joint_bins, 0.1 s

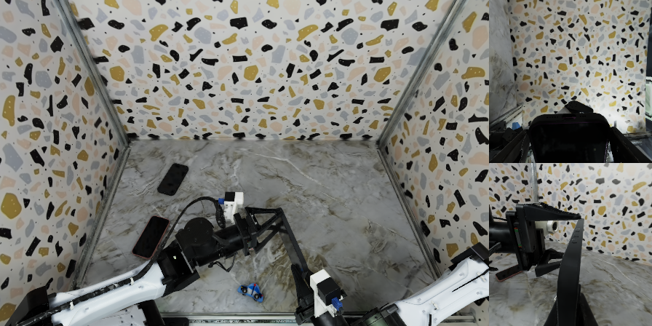R joints 115 56 41 -15 90 28, 69 -64 298, 91 41 2, 41 -91 6, 14. L joints -56 58 34 26 12 -90, 171 -17 318, 38 -92 5, -4 4 100, 74. Camera -138 62 889, 65 -1 -76, 0 -100 1

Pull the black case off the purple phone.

128 129 128 129 129 127 0 127 126 126 129 126 128 175
